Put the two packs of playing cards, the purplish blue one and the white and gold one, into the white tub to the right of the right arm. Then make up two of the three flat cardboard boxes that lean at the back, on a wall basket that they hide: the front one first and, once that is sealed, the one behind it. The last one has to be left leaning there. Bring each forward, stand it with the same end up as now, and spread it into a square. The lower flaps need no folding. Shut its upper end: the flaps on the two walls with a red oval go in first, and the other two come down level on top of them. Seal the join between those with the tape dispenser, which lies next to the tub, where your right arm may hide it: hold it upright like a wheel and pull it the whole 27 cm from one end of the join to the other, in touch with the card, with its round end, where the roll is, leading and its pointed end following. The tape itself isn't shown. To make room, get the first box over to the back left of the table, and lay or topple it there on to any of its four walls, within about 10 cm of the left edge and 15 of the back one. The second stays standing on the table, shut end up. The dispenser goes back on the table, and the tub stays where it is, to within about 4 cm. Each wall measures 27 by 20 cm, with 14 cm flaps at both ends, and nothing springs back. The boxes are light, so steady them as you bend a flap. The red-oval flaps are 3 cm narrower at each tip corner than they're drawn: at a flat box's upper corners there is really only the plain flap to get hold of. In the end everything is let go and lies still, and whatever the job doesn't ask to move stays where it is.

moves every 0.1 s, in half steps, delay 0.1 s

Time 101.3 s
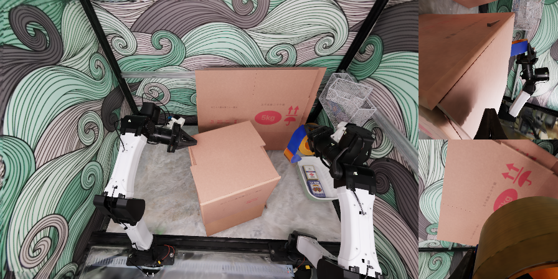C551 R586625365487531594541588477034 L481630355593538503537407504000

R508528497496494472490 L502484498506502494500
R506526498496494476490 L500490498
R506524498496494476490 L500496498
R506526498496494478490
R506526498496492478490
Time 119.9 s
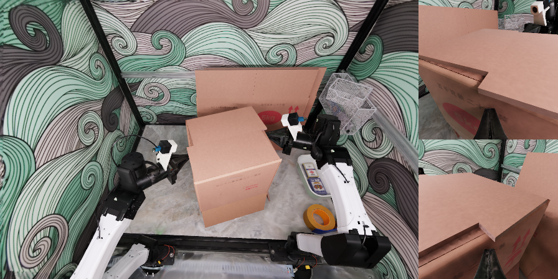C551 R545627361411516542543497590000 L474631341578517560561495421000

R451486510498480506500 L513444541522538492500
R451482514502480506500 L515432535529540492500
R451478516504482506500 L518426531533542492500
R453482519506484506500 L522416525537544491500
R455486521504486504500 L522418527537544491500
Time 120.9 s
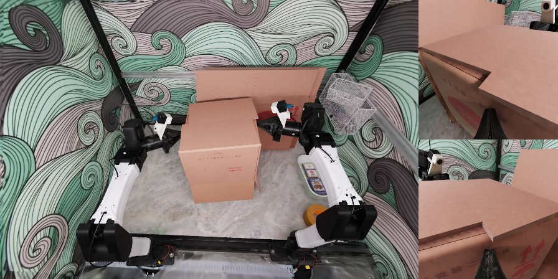C551 R540628377410515541541501591000 L467635371586518548550490414000

R465556490504486502500 L532498470528528496500
R465566486502486502500 L534514468526526496500
R465558482504486502500 L534518468524526496500
R464548478508486503500 L534512468526524496500
R464528476508486503500 L532492468526524496500
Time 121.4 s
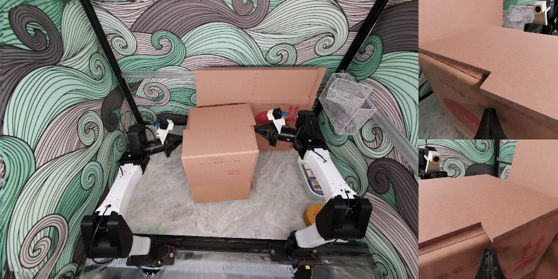C551 R540640379410516541542503591000 L467645372587517546547491412000

R472514478506484504500 L522484472522522496500
R480500479504484502500 L513482479516520497500
R489504481504484502500 L503486480514516497500
R497506482504484502500 L493488482514512497500
R505506486502484502500 L489490485512508499500
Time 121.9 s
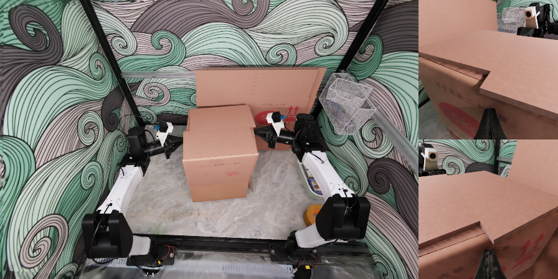C551 R540643379410515540541501591000 L467645371590513542543496410000

R505508492502488502500 L491490489510506499500
R508512497500492500500 L489492491510502499500
R514514501 L485496493508500499500
R518516505 L482496495508496501500
R521516507 L480494495508496501500
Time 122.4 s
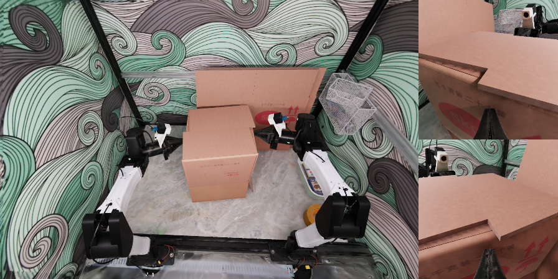C551 R541642377407513535535499594000 L465646370591511541541497409000

R518518505 L481492493508496501500
R512516505 L487492493508498501500
R506514504 L493488490508500501500
R502512504 L497486490508500501500
R502512504 L497486490508500501500
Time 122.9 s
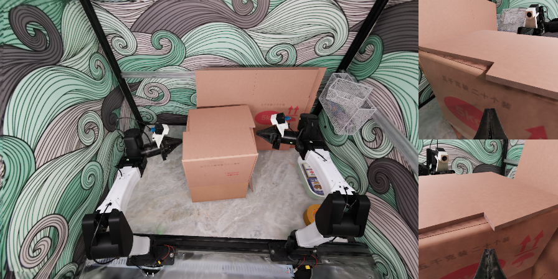C551 R543643377407513534535499594000 L463647370590512542543497410000

R502512504 L497486490508500501500
R502512504 L497486490508500501500
R502510504 L497488492506500502500
R502508504 L498494496
R502504502
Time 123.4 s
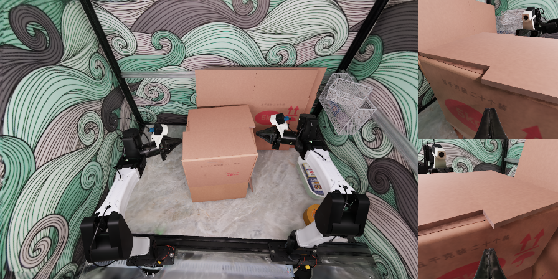C551 R543644378407514534534500594000 L463645369590511543543500410000

hold
hold
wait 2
L489506491498484500500
L478510479496468500500
L470508472496454502500
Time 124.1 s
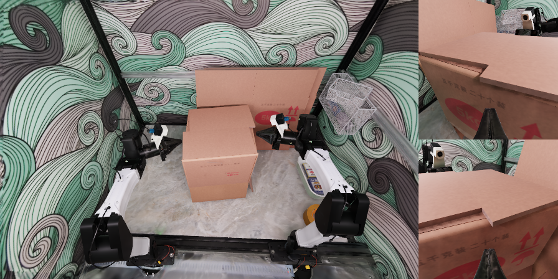C551 R544645378407514534534500594000 L462646368589511545545500411000

L464496476500446502500
L461496485500442502500
L459508489496440502500
L455512491494438500500
L455514487492438501500
